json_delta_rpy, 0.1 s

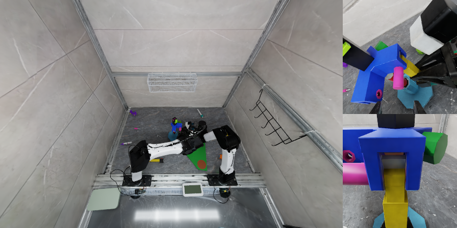R 356 -24 124, 14 99 -10, 99 -14 -1, 17. L 280 -17 208, 88 14 -45, -12 -86 -50, 34. Camera -122 65 910, 65 -1 -76, -1 -100 0

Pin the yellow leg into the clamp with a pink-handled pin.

{"right": {"position": {"x": -0.6, "y": -1.9, "z": 0.4}, "rotation": {"roll": -2.0, "pitch": 0.3, "yaw": 0.0}, "grip": 0.00}}
